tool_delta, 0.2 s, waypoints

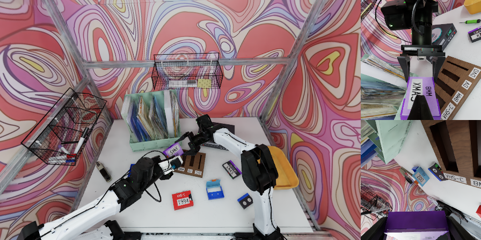R -22 692 476, -84 53 -6, 45 65 -62, 70. L -57 614 366, 58 31 75, 45 65 -61, 0. Camera 843, -2 71 70, 100 3 0

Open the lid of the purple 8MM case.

R500500500500500500459 L499500500500500500500
